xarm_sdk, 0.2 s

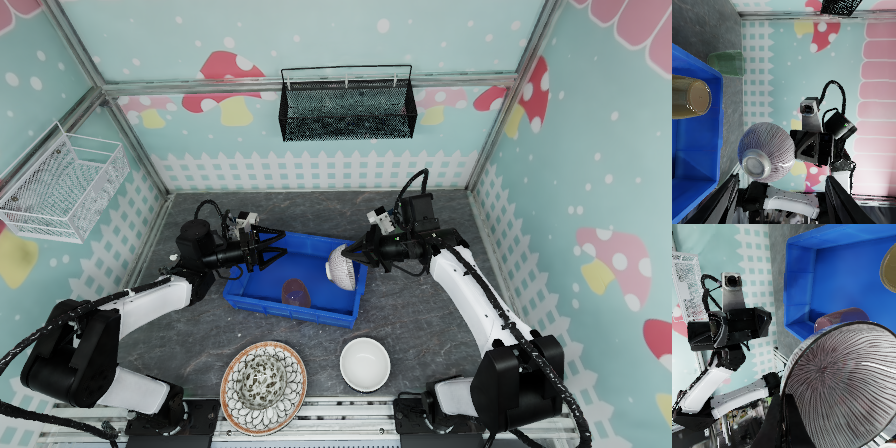R 286 -100 266, 18 87 -45, -6 -45 -89, 3. L 328 60 249, 29 -95 -7, 1 -7 100, 62. Camera -129 -76 880, 63 0 -77, -1 -100 -1
right.set_servo_cartesian([286.4, -100.4, 266.3, -116.9, -1.9, -10.9])
right.set_gripper_position(26)
left.set_servo_cartesian([327.6, 59.8, 248.6, 94.0, -0.8, 16.9])
left.set_gripper_position(565)

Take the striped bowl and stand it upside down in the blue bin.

right.set_servo_cartesian([306.5, -92.2, 296.3, -105.7, -2.4, -10.7])
right.set_gripper_position(0)
left.set_servo_cartesian([334.0, 38.1, 256.8, 93.1, -1.7, 18.4])
left.set_gripper_position(562)
